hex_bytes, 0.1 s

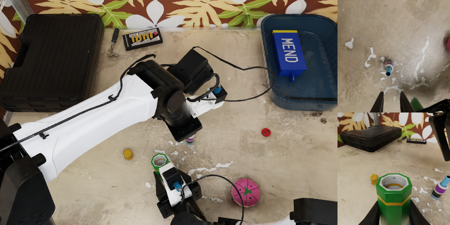R -33 624 169, -46 26 85, 88 -1 47, 39. L 23 581 270, 24 97 11, 45 -1 -89, 23. Camera 703, -3 88 48, 100 4 0

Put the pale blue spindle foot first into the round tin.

800800800800800800B3A8027FE80A800800800C12
